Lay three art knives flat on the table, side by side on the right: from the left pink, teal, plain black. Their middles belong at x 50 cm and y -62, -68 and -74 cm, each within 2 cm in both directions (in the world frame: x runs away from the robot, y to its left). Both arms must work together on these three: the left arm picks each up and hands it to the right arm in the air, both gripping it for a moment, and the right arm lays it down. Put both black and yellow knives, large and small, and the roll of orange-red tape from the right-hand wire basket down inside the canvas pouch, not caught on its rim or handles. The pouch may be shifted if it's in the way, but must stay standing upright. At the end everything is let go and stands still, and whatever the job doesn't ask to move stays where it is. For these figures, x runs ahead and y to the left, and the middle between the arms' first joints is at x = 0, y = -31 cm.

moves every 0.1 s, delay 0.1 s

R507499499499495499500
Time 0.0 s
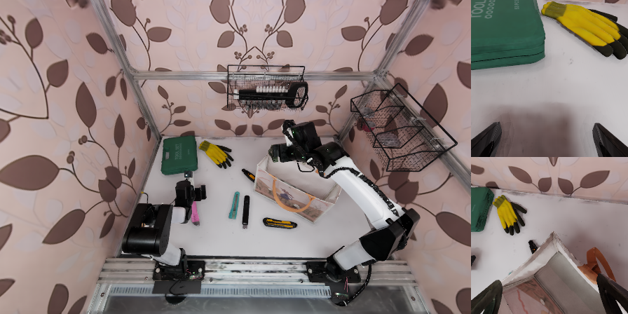C552 R546651379471567568595512528093 L447714374505556583600495498093

R514499499499491499500
R523498497498483498500
R529496494498477497500
R529493489498472496500
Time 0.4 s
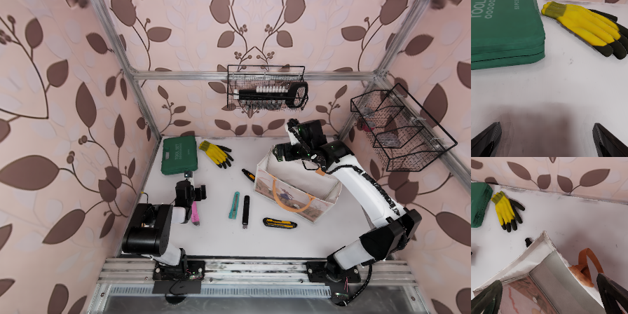C552 R552652381468570564594511533093 L447714374505556583600495498093

R526489485498468497500
R523485485499466498500
R522490486498465498500
R510500486496472498500
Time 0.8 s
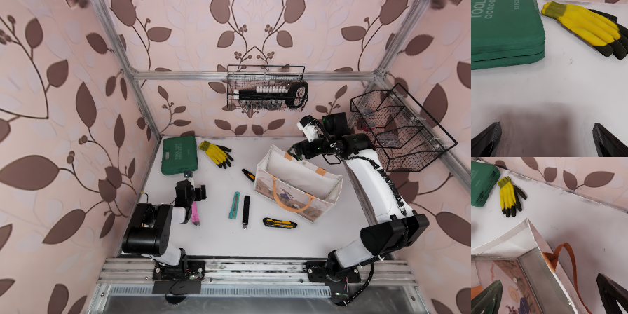C552 R565648381458572556584509553093 L447714374505556583600495498093

R507507484495473498500
R507506483495475499500
R510502486497476500500
R509501489497482501500
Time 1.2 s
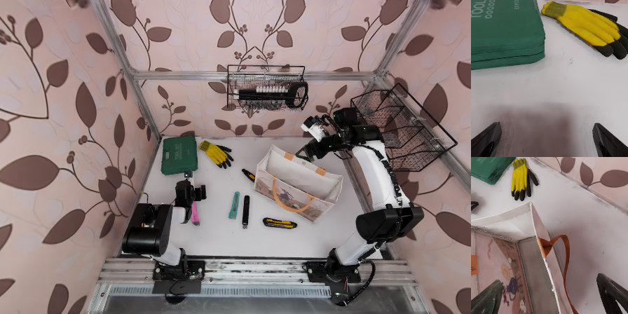C552 R570650379450575543572508569093 L447714374505556583600495498093

R502505488497485501500
R497507488497488502500
R498507490498490502500
R500508492498492503500
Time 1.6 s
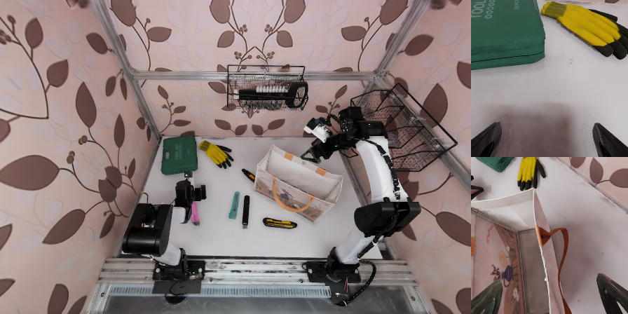C552 R573651378447577536563508577093 L447714374505556583600495498093

R501511493497493503500
R500512494497493503500
R499511494497493502500
R498508495497494503500
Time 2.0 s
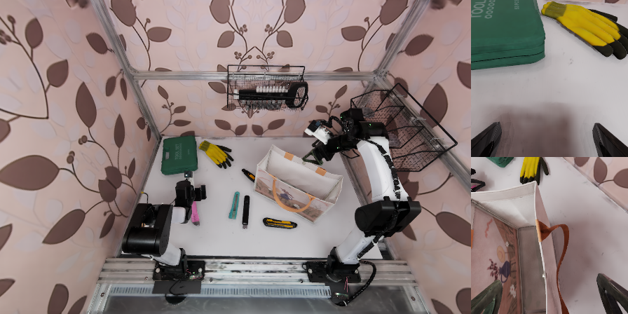C552 R574653378446577534560507580093 L447714374505556583600495498093

R497507495496496503500
R497506495496497503500
R496505494496497503500
R496505494496497503500
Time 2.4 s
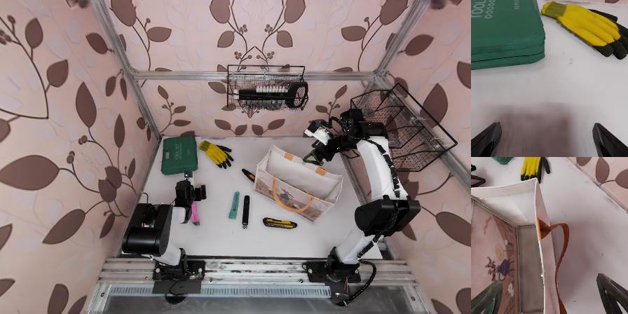C552 R575654378446577533559506581093 L447714374505556583600495498093

R496504495496497504500
R497504496497498503500
R498503497498499502500
R499500498
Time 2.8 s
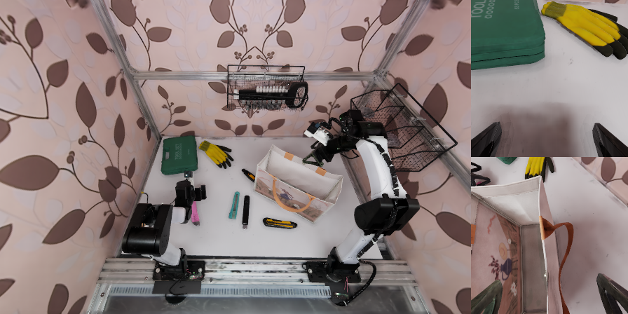C552 R574655377443577530557510582093 L447714374505556583600495498093

hold
hold
hold
hold
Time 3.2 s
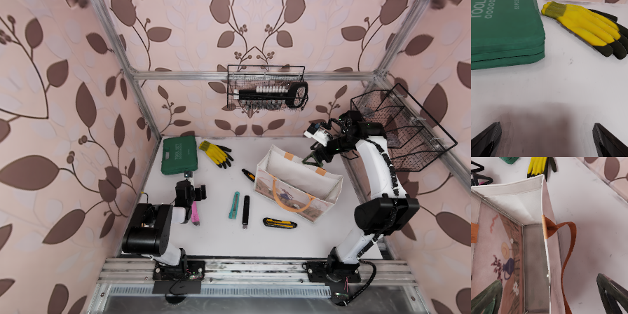C552 R574655376443577529556511582093 L447714374505556583600495498093

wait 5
R495508500501496500460
R491516500501492500460
R489522500501490500466
R491522500501492500486
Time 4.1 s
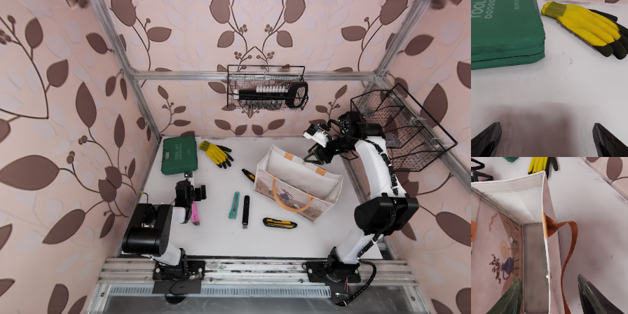C552 R574658376442577527554511583051 L447714374505556583600495498093

R493520502501495500493
R493517502502496501500
R494512501502497501500
R494509501503497501500
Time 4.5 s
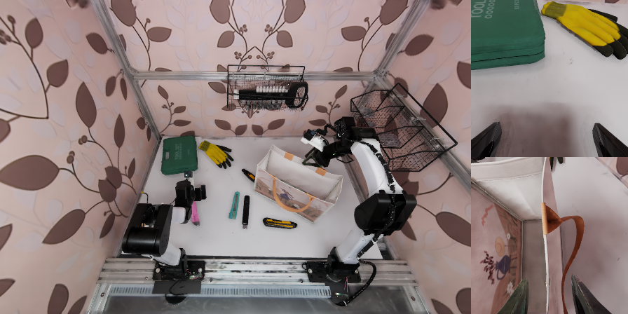C552 R573664376441577524551512585041 L447714374505556583600495498093

R494506500503498500500
R494506499503498500500
R494505498503498500500
R495501498503498500500
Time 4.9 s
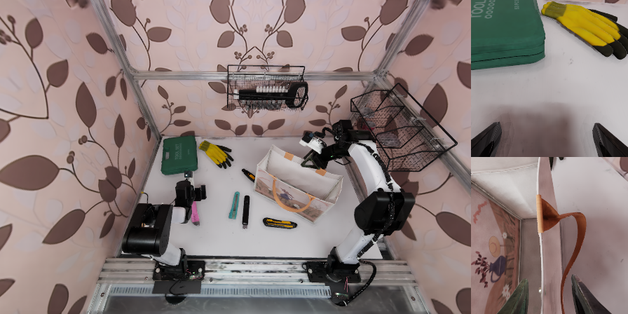C552 R573668377441577524551513585041 L447714374505556583600495498093

R495497498503498500500
R495495497503498500500
R495495497503498500500
R495495497503498500500
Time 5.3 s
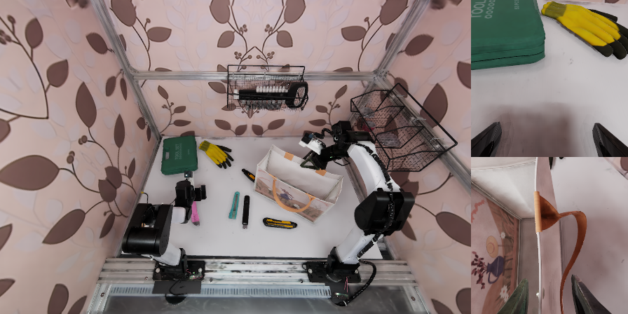C552 R573669377441577524551512585041 L447714374505556583600495498093

R495495496503498500500
R495496496
R497498497
hold
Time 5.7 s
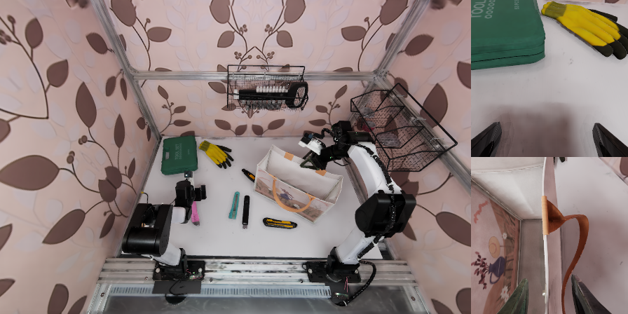C552 R572668376441577525549510586041 L447714374505556583600495498093

hold
hold
hold
hold
R500500500499500501460
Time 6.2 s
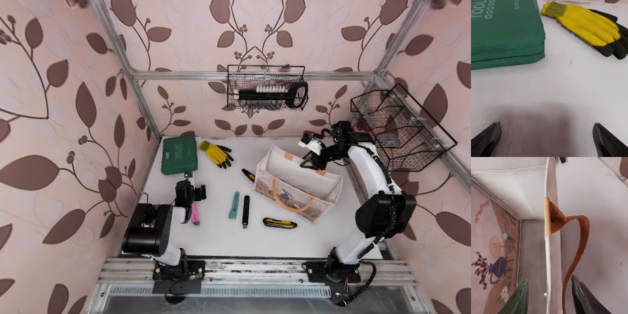C552 R572668376441576525549510587041 L447714374505556583600495498093

R500500501499500501460
R500501501499501500483
R501501502
R501501502
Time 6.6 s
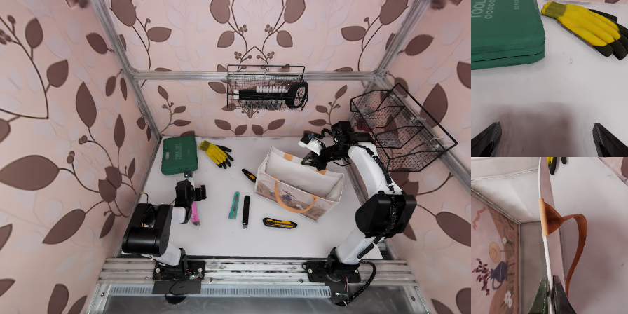C552 R571668376440576525549511587004 L447714374505556583600495498093

R501501502
R501501502
R501501502
R501487502
R502474502
R503469507500509500498
R504472507498516501498
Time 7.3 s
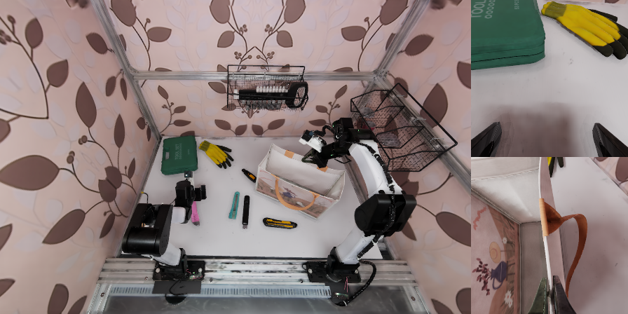C552 R572661379441575529550507586004 L447714374505556583600495498093

R505485506495521501498
R506488509497523501498
R507487511500523500498
R508486513502524500498
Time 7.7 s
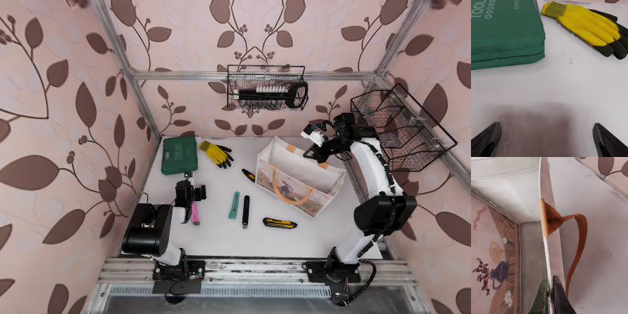C552 R573660381446577533564512576004 L447714374505556583600495498093

R508488512502524500498
R508491513502524501498
R508492514503524501498
R509491515503524500498
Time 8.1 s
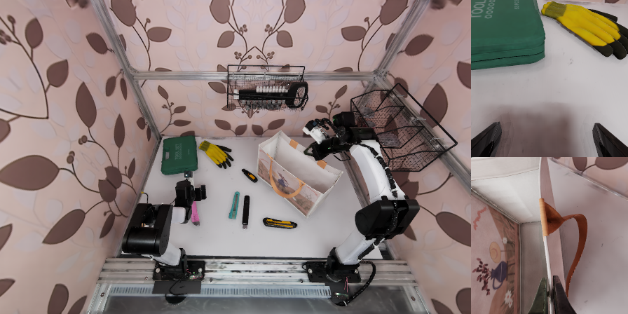C552 R574659384455578543579512561004 L447714374505556583600495498093

R509489515504524500498
R509487516505524500498
R510488516505524500498
R511488516506524500498
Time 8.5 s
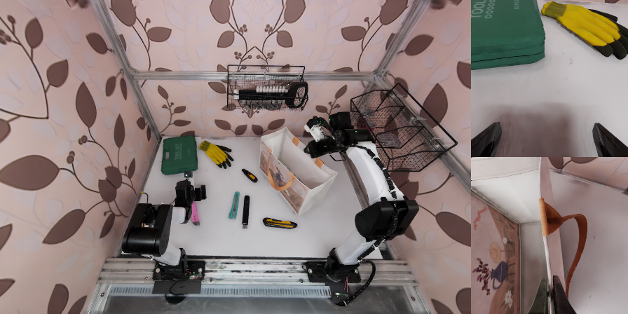C552 R576660387466579550590512543004 L447714374505556583600495498093

R511489516506525500498
R512491517506525500498
R512497518506527500498
R513502519506526500498
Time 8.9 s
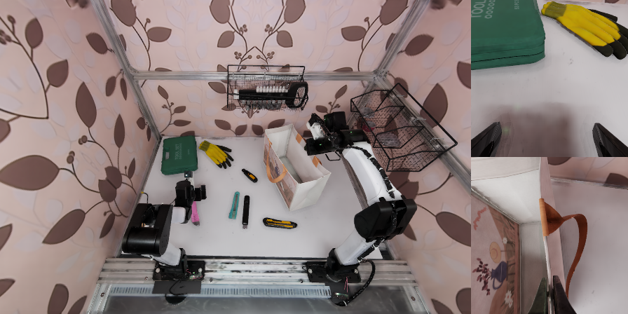C552 R577660391478580556597511523004 L447714374505556583600495498093

R511503516505521499498
R510503513506515500498
R508503512506510500498
R506506509505507500498
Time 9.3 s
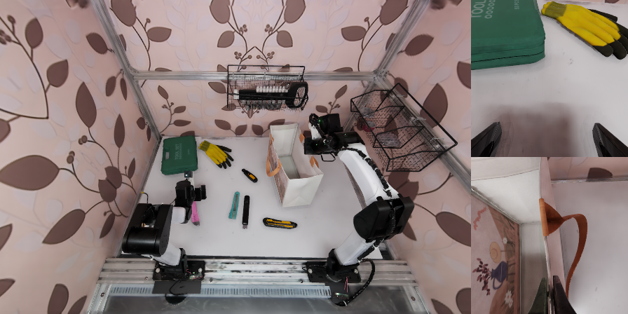C552 R579664393488580559599510507004 L447714374505556583600495498093

R504501508506505500498
R504502506505504499498
R505503503504503498498
R505505501503503498498
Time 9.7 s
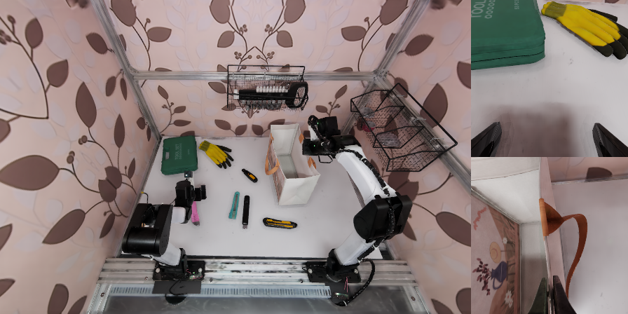C552 R579666395488578562599512504004 L447714374505556583600495498093

R506505500502503498498
R506504499501503498498
R505503498500503498498
R505502497500502498498
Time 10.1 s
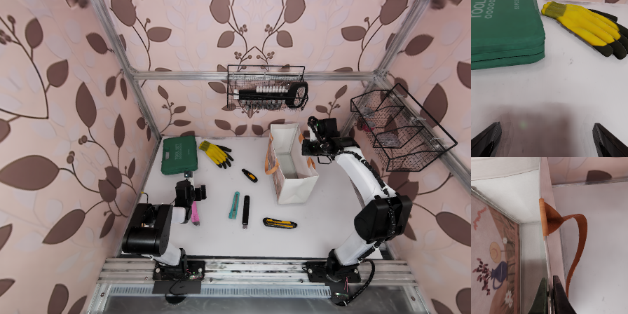C552 R579667396488576563599512504004 L447714374505556583600495498093

R506503497500502497498
R506503497500502497498
R505502497500502498498
R505502498499502498498
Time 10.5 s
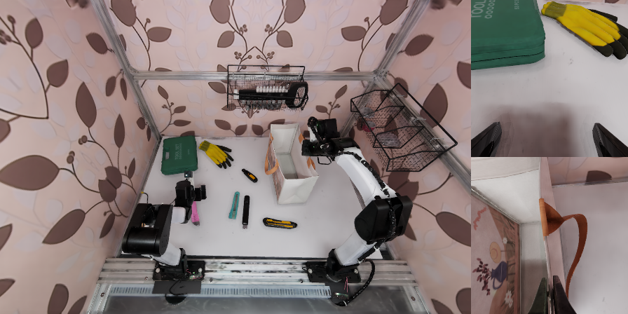C552 R579668395488576564599512504004 L447714374505556583600495498093

R505501498499502498498
R505501499499502498498
R505501499
R504501499
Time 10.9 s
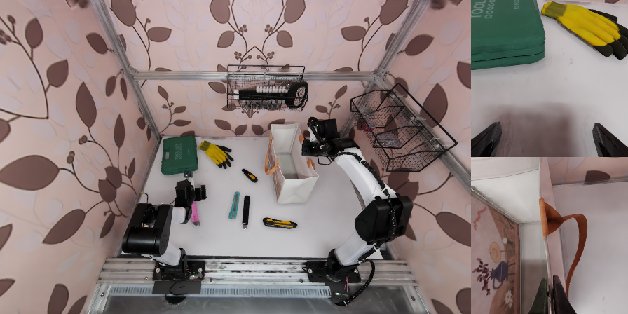C552 R579668395489576564599512503004 L447714374505556583600495498093

R504501499
R503501499
R503501499
R502502499
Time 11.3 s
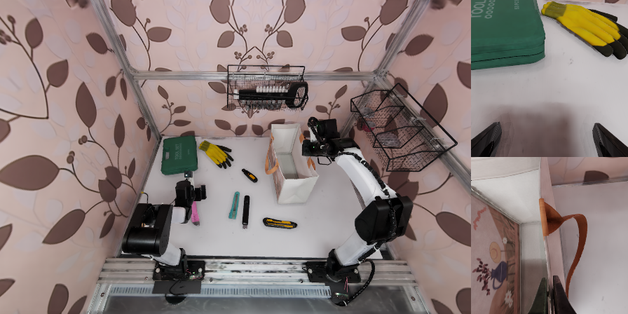C552 R580667395490576564599511502004 L447714374505556583600495498093

R502502499
R502501499
R502501499
R501502499
R499502499
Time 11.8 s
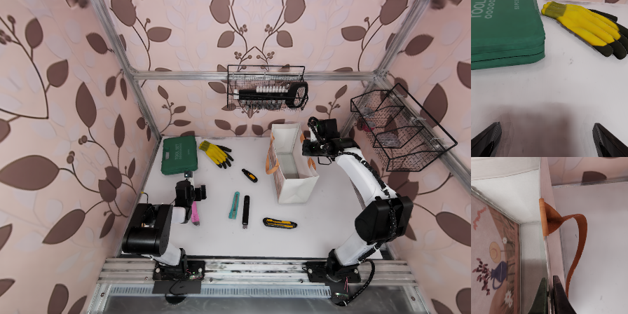C552 R580667395491576564599510501004 L447714374505556583600495498093

R499502499
R499502499
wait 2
R499501500500499500530 L500498496495499500500
R499501500500499500530 L500496492490498499500
R497498503501499502520 L500491486483497499500
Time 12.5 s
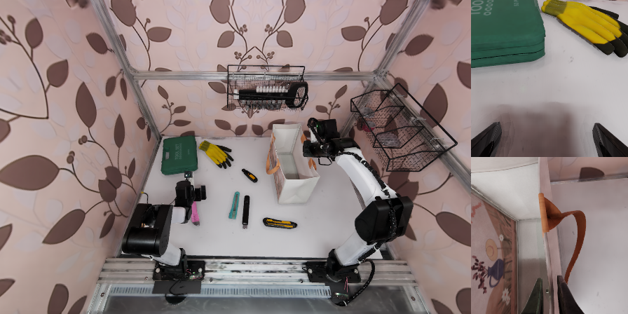C552 R581669394494578562600507500022 L447715373504558581600495498093

R493495507504498504500 L501488482479495498500
R492494508504498504500 L500494475473494498500
R492494508504498504500 L499502468468493498500
R494495507504499504500 L498508463464493498500
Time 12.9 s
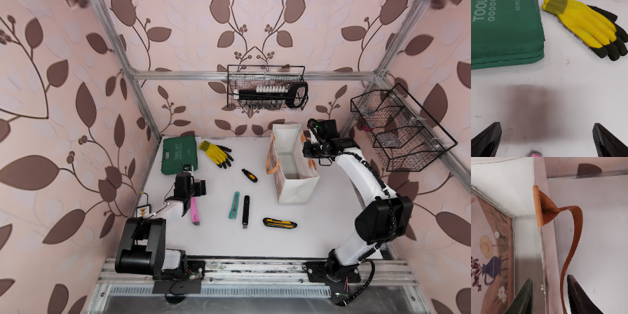C552 R582669393495579561600506500032 L448707373504569573600493501093

R495496506503499503500 L498506460464493498500
R497498504 L498504459464493498500
R498500501 L499505458464493499500
L499506457463493499500
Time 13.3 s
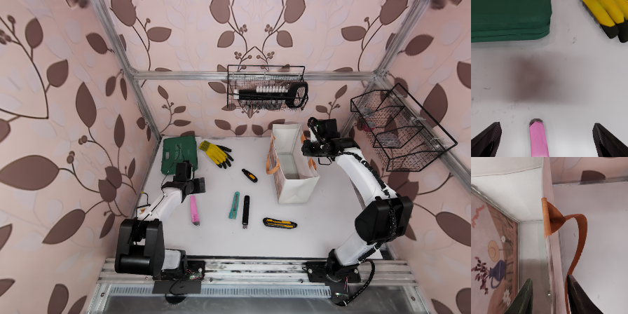C552 R580668395492577564600509502032 L447704367502586551599492509093

L500505456463493499500
L500504457464493498500
R501502499 L501504458466493498500
L500505463473494498500
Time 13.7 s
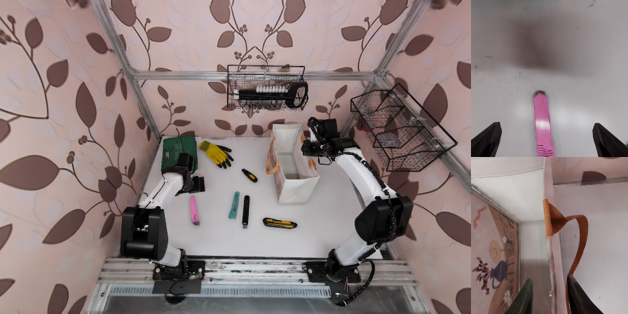C552 R580667395491576564600509502032 L447703361501597524598495517093

R501502499 L500508468479495499500
L499509474485496499500
L500510480488497499500
L500510485490497499500
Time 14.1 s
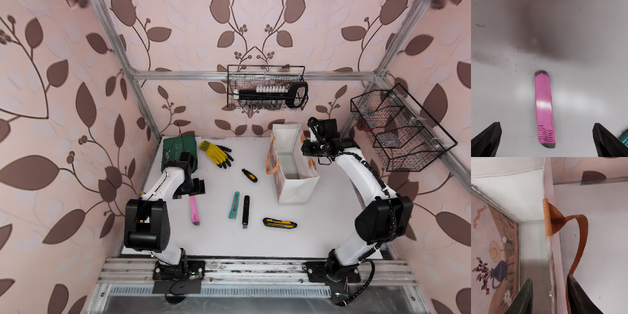C552 R580668395491576564600509502032 L448705355502600509598496520093

L500511486490498500500
L500512486490498500500
L499509486491498500500
L499506487492498500500
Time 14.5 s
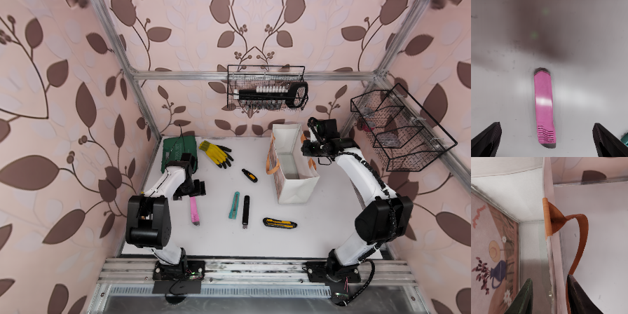C552 R580668395491577564600509502032 L448707354502600505598497521093

L499504487493498500500
L499504487494498500500
L499504488494498500500
L499504488494498500500
L499503489494498500500
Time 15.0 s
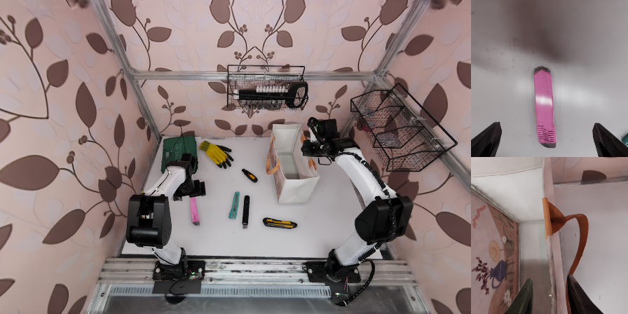C552 R580668395491577564600509502032 L448708353502600503598497521093

L499503491495499500500
L499502494497499500500
L499501497
L499500499
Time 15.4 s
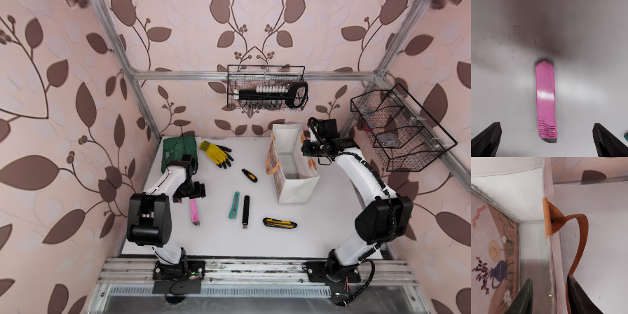C552 R580668395491577564600509502032 L448708351502600498597498522093

hold
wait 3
L500503500500500500465
L500506500500499500465
L500508501501499500481
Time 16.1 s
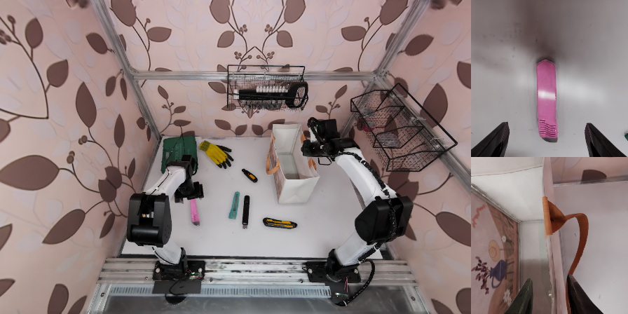C552 R580668395491577564600509502032 L448709350502600498597499523068

L500510502
L500510504502498500500
L500510505
L500509506502498500500
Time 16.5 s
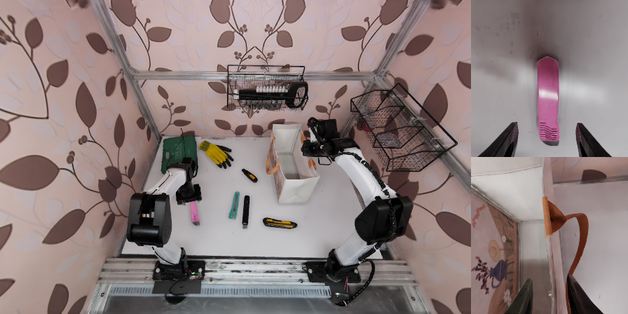C552 R580668395491577564600509502032 L448711349502600497597499524059

L500510506
L500510506502498500500
L500510505502498500500
L500510505502498500500
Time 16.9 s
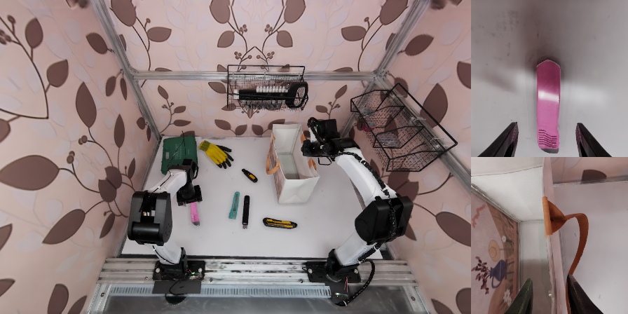C552 R580668395491577564600509502032 L448715349502600496597499526059

L500510505502498500500
L500509505502498500500
L500509506
L500509506
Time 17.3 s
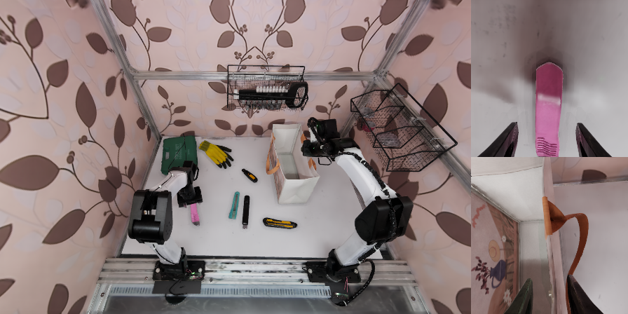C552 R580668395491577564600509502032 L448717349502600496596499527058

L500510506
L500510505
L500510505
L500510506
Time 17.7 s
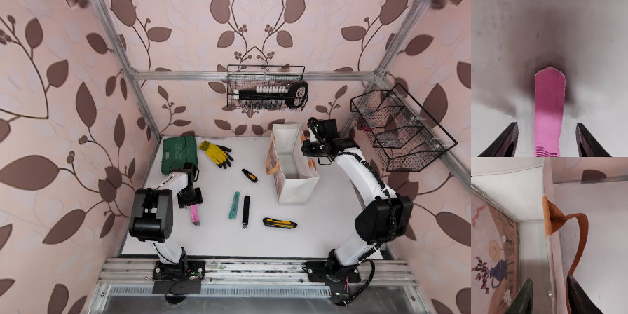C552 R580668395491577564600509502032 L448720349502600496596499528058

L500510506
L500511506
L500511505
L500511505
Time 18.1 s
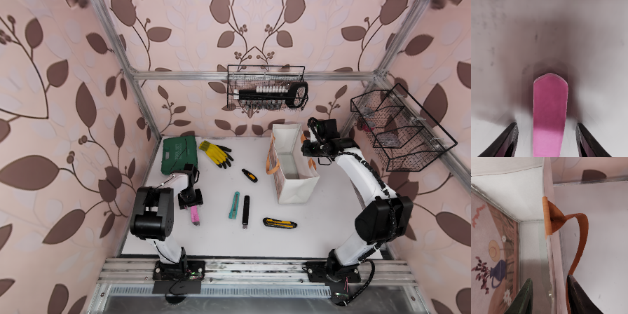C552 R580668395491577564600509502032 L447722349502600496596499528058

L500500500500500500500
L500500500
L500499501
L500498502
L500497502
L500497502
L500497505502500500500
L500496507504501501500
L500496507503501501460
